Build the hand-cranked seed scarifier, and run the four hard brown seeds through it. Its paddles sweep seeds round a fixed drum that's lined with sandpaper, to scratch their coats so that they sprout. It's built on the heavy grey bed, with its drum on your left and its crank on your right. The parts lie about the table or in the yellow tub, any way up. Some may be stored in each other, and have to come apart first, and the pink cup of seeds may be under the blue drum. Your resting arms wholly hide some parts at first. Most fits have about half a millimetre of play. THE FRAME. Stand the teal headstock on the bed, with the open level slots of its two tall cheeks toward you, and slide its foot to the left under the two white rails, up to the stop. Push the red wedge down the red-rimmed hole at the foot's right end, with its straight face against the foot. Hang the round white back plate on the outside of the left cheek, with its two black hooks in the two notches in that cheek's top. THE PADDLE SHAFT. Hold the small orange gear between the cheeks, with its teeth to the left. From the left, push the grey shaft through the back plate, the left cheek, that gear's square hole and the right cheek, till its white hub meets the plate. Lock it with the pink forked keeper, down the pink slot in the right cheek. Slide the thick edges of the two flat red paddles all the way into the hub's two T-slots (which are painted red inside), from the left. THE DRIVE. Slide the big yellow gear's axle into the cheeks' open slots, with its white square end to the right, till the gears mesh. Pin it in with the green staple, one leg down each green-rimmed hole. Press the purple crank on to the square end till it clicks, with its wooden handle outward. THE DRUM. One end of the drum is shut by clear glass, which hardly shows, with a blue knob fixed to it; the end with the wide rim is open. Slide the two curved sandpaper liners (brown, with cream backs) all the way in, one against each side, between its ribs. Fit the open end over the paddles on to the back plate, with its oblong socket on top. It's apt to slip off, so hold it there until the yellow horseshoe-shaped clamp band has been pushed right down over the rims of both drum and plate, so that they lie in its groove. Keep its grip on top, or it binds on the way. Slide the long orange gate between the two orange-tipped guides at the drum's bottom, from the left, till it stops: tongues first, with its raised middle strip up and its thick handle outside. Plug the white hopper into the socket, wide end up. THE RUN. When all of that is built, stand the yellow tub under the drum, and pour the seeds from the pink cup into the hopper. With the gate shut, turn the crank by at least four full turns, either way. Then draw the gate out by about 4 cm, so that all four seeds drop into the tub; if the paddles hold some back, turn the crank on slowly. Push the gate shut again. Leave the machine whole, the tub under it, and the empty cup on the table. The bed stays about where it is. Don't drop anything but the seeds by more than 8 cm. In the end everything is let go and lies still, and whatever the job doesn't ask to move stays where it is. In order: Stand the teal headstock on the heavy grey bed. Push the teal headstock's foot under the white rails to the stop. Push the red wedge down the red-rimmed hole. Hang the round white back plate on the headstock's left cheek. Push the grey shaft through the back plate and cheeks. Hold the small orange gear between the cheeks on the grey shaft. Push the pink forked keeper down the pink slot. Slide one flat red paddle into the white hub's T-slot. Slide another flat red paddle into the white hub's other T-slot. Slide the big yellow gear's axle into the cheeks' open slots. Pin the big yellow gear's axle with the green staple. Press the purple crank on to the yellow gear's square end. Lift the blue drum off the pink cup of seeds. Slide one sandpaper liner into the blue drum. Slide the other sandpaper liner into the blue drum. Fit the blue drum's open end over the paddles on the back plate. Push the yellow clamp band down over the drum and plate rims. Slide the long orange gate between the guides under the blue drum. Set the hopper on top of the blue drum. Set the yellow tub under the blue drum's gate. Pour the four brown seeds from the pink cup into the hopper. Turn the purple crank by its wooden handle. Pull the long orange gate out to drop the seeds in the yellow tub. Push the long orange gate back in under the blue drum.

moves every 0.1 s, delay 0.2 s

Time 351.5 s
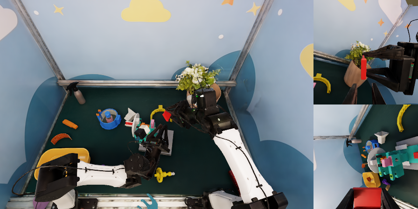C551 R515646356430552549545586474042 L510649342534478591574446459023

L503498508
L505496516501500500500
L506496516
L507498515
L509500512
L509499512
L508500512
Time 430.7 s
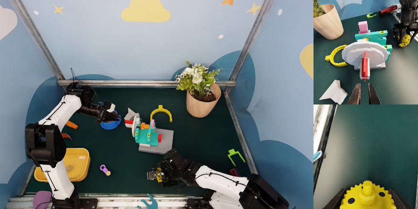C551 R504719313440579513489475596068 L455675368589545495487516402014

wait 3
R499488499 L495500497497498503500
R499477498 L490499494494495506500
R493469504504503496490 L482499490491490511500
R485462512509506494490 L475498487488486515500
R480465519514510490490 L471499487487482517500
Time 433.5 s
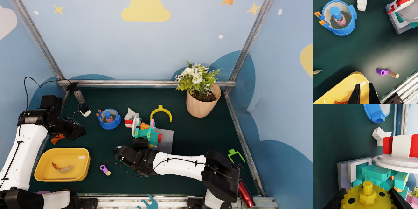C551 R481693342484561577507423563068 L419671345531589533582492444014

R498489504504501502490 L480500502501483506500
R499494502 L481499503502484505500
L484499505502488505500
L484499505502488505500
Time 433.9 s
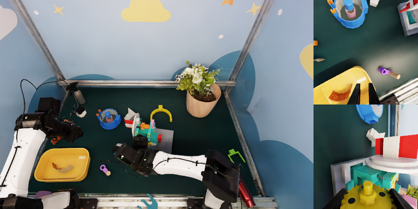C551 R480690344485557581509420559068 L415671343522591536590494458014

L483499505503488505500
L484498505503488505500
L486498506503490504500
R501501499 L488498508503493503500
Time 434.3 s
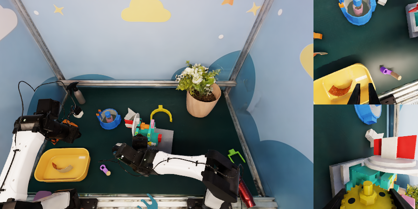C551 R480689345485556581509419558068 L413671341516591537594496467014

L490498509503495503500
L491498509503496503500
L492498509503497503500
L492498509503497503500
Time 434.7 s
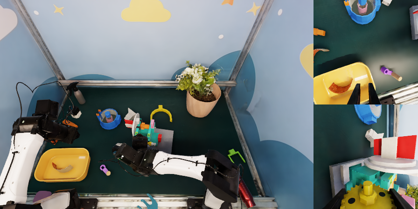C551 R480689345485556581509419558068 L411671341514591538596497472014

L493499508503497503500
L495499506502498502500
L497500504
L499501502
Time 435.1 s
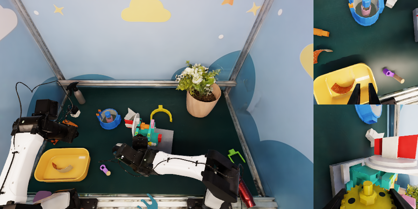C551 R480689344485557581509419558068 L410670342511591540596500474014

hold
hold
hold
hold
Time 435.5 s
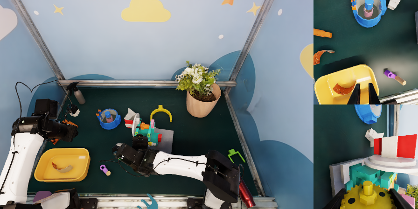C551 R480689344485556581509419558068 L409670343510590541597501475014

R499501501
R499500503501500500490
R500500504
R500501505
R501501504
R500501503
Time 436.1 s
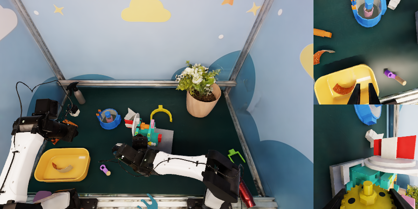C551 R480689344484556581510419558068 L409670343510591541597501475014

R500501503
R501501503
R501501503
R501501503
R501501502
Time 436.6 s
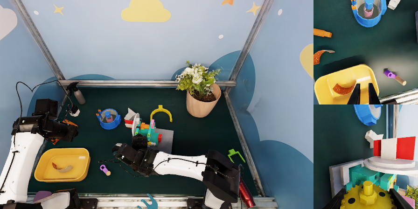C551 R480689345484556581509419558068 L409670343510591541597501475014

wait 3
R499501499
R499502497
R500502500
R501502502
R501502502
R501502501
R500502500
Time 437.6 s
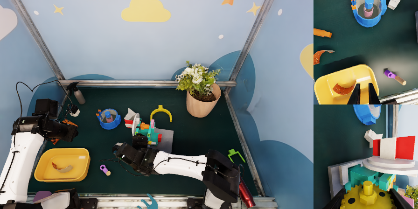C551 R480689345484556582509419557068 L409670343510591541597501475014

R500502500
R500502500
R500503500
R500503500
R500502500
R501502500
R500502500
R500502500
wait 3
R500501501
R500501503
R501500504
R501500505
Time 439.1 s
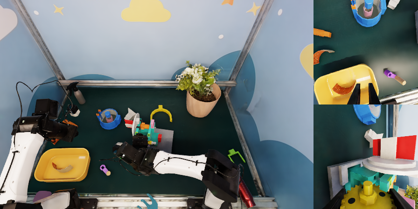C551 R480689346484556581509419557068 L409670343510591541597500474014

R501500506
R500500507
R500500506
R500500506
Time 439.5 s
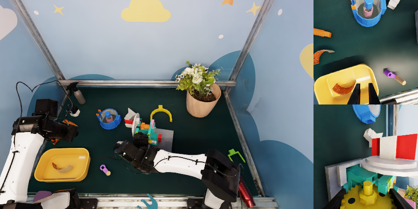C551 R481689348485556582509419557068 L409670343510591541597500474014

R499499507
R499499507
R499499508
R500499509
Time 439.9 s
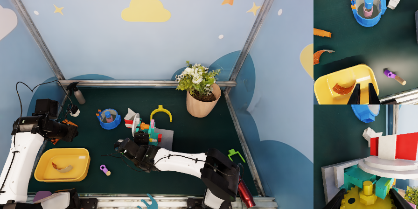C551 R481689350485556582509419557068 L409670343510591541597500474014

R500500509
R501500510
R500501510
R499501508
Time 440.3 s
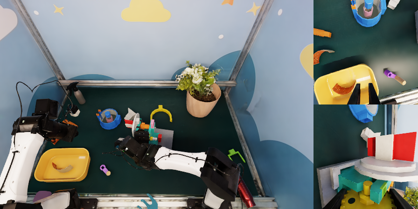C551 R482689352484555582509418557068 L409670343510591541597500474014

R499501509
R499501509
R499501508
R499501506
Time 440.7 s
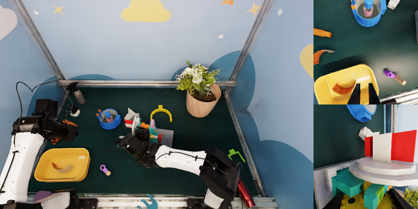C551 R482689354484555582509418556068 L409670343510591541597500474014

R500500500500500500490
hold
hold
hold
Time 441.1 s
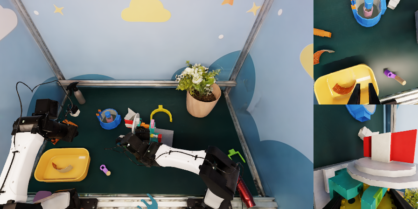C551 R482689355484555582509418556068 L409670343510591541597500474014

R502499503501501500490
R503497505502502500490
R504497505502502500490
R505495508503504500490
R507493510504505500490
R507493510504505501490
R507494510504505500490
R507493510504505500490
R507494509503504500490
R507494509503504500490
R507494509503504500490
R506494509503504500490
R506494509503504500490
R506494508503504500490
R506494508503504500490
R505496506502503500514
R503497504502502500510
R502499502501501500509
R497502495499498500500
R496501495
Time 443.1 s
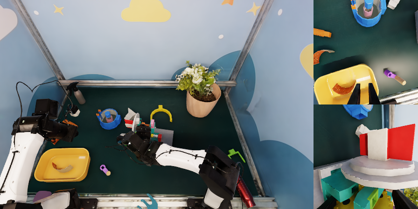C551 R483688357486554583511417555078 L409670343510591541597500474014

R496501495
R496501495
R496501495
R496501495
R496501495
R497501495
R498501496
R498501497
R498500497
R498500497
R498500497
R499500497
R499500498
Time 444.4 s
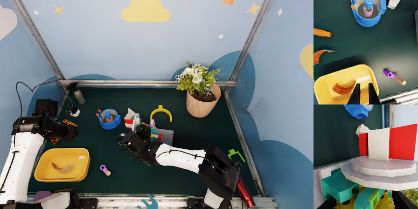C551 R483689357486554583510417555078 L409670343510591541597500474014

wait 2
R501495490
R501489481
R503483472
R508478470
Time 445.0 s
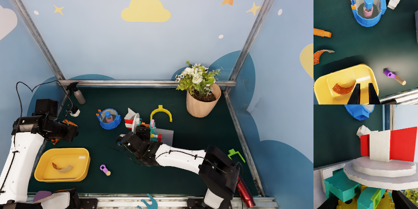C551 R482689355485554583509418556078 L409670343510591541597500474014

R512477474501503500500
R514478479501504500500
R512484489501505500500
R510488498502506500500
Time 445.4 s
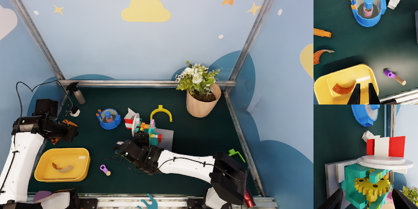C551 R482684344481556581507419558078 L409670343510591541597500474014

R507490504502506500500
R505488505503505501500
R503488505503504502500
R502488505503504502500
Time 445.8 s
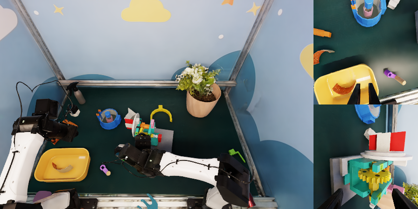C551 R484684341483557580506419559078 L409670343510591541597500474014

R501489505503503502500
R501492504502502501500
R501497502
R501499501
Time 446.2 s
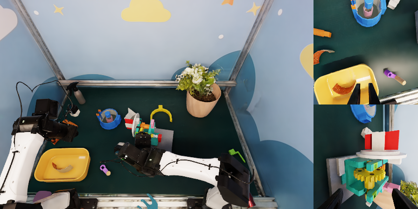C551 R484681342484555582509418557078 L409670343510591541597500474014

hold
hold
hold
hold
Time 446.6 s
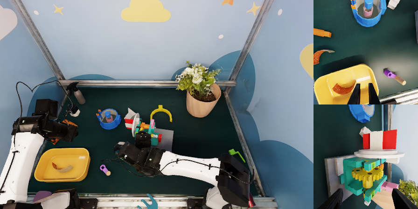C551 R484680343485555582509418556078 L409670343510591541597500474014

R514501502497504499494
R528501504494508497494
R541502504492511495489
R548501504490512495492
R547504500489511495500
R547506498487511495492
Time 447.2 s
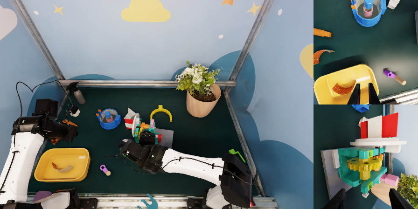C551 R490680344491557582511419558069 L409670343510591541597500474014

R547508497486512494492
R545508496486511495495
R546509495485512495492
R547509494484512496492
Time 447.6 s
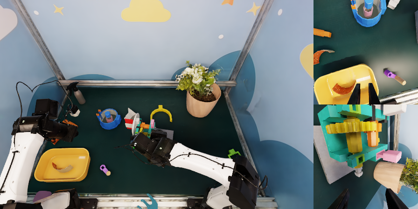C551 R506679346506565576516424563058 L409670343510591541597500474014

R543508495485511497495
R544508494485511497500
R544508493484511497500
R540507493485510498500
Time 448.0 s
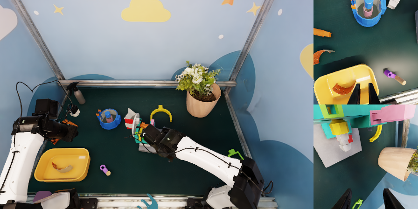C551 R520680347519572566524431568051 L409670343510591541597500474014

R540508493485511499500
R541509492484511499500
R536510492485510499500
R537512492484510500500
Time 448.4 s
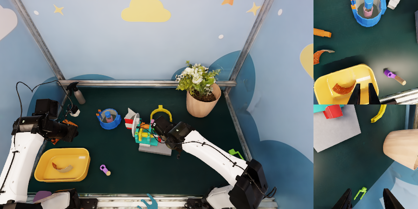C551 R532680348528578556532437571051 L409670343510591541597500474014

R537515492483510500500
R534515493484509500500
R533519493483508501500
R533524494482508502500
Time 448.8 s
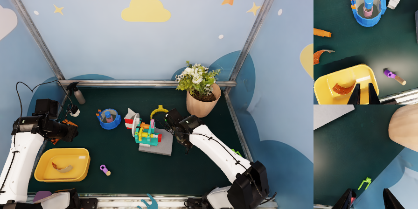C551 R546681348536583543544445571050 L409670343510591541597500474014

R532525494483508502500
R531527494483508503500
R531528493483508505500
R530529493483508505500
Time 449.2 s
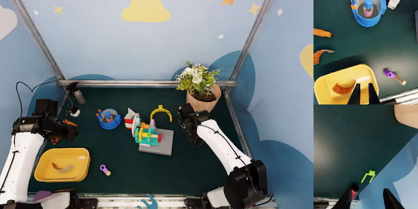C551 R560685349540588527556453568050 L409670343510591541597500474014

R530530494484508507500
R529530496485508508500
R527528497486508509500
R527528497487508510500
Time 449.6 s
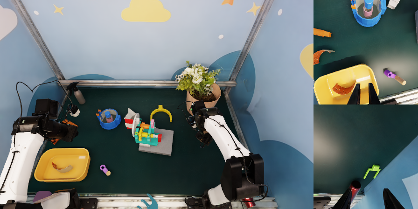C551 R570690349540591513566462565050 L409670343510591541597500474014

R527527499488508511500
R525525499489508511500
R526526499490509512500
R527527498490509513500
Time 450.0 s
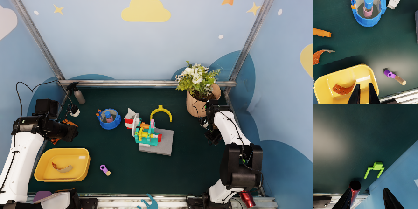C551 R584697349534594498578473556050 L409670343510591541597500474014

R524525497491508513500
R522525497491508513500
R516523497493506512500
R513521497493505512500
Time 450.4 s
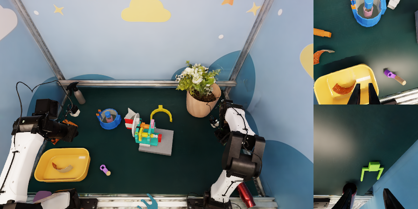C551 R596703350527596488587482546050 L409670343510591541597500474014

R509519494493504511500
R505516495494503511500
R501515493494502510500
R499514492494501510500
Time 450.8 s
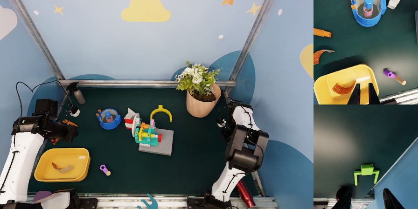C551 R603706351521597484591487539050 L409670343510591541597500474014

R498514491493501510500
R498514491493501510500
R498514491493501510500
R498514490493501510500
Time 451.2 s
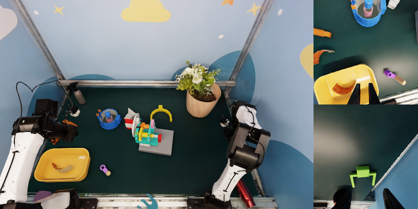C551 R607708352517597483593490535050 L409670343510591541597500474014

R495513490494501509500
R492512490494500509500
R490511490494499508500
R490510491494499508500
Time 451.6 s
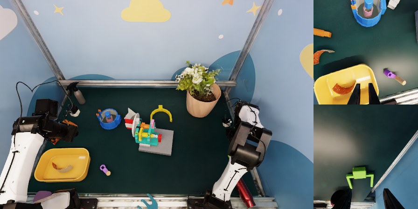C551 R609709352514597482594492532050 L409670343510591541597500474014

R490510491494498508500
R490510491494498508500
R491509491495499507500
R494505493497499505500
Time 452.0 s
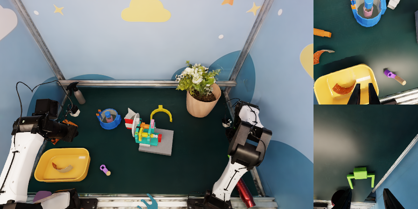C551 R609710352513597482594493532050 L409670343510591541597500474014

R496502495498500503500
R498502497
R499502498
R500502498
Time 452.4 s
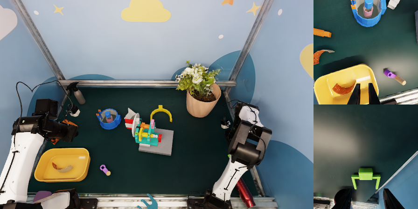C551 R607711351508597478594500533050 L409670343510591541597500474014

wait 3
R501509497
R502517495
R502516497
R504516500
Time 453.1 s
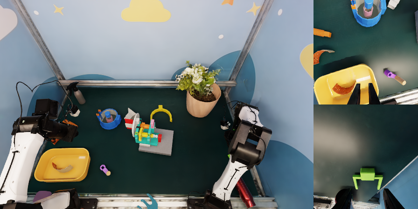C551 R606713349506597476594502533050 L409670343510591541597500474014

R505514504503499497500
R505515503502499497500
R506513502502499497500
R506509504502499498500
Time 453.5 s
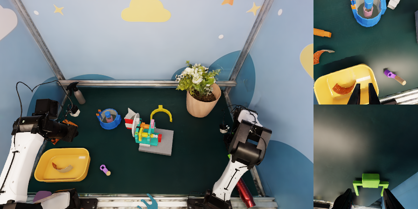C551 R606717347506597475594503533050 L409670343510591541597500474014

R505508503502500498500
R505508503502500498500
R504510502
R505510501
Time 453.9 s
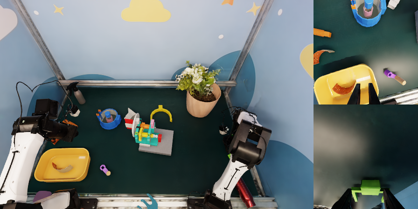C551 R606721347506597476594503533050 L409670343510591541597500474014

R505508502
R504505503
R504502504
R503501504
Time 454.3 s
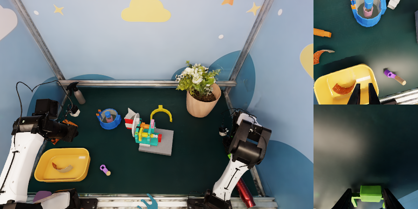C551 R607724346506597476594503533050 L409670343510591541597500474014

R503501503
R503501503
R503501502
R502501501
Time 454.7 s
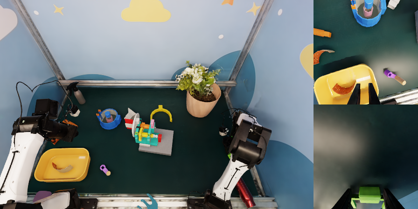C551 R607724346506597477594502533050 L409670343510591541597500474014

hold
hold
hold
hold
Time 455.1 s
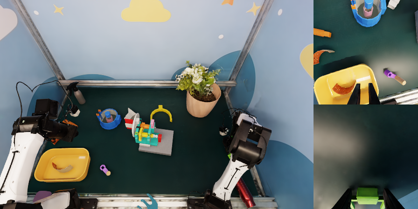C551 R607724347507597478594501533050 L409670343510591541597500474014

hold
R500500500500500500460
R500500500500500500460
R500500500500500500468
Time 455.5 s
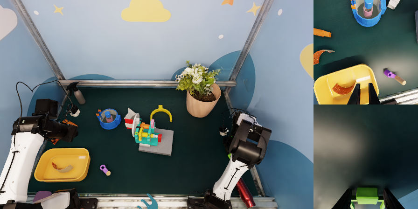C551 R608724347507597477594500533041 L409670343510591541597500474014

R499500500500500500472
R500500500500500500472
R500499500500500500472
hold
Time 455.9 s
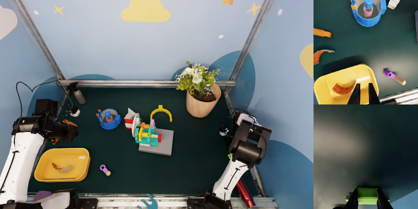C551 R607724347507597477594501533029 L409670343510591541597500474014

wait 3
R499488501
R498477501
R486463501501499494490
R476451503503500488490
R462441503506500482490
R453439501509501478490
R452443496511504478490
